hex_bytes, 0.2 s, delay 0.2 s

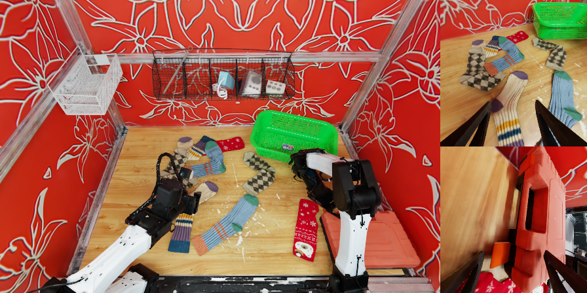R 417 834 398, 57 69 -44, 15 -62 -77, 92. L -114 738 421, 27 59 76, 94 0 -34, 70. Camera 875, -1 76 65, 100 1 0

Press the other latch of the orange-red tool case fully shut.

80485A7D382C80081A00D8008008008008008003BE
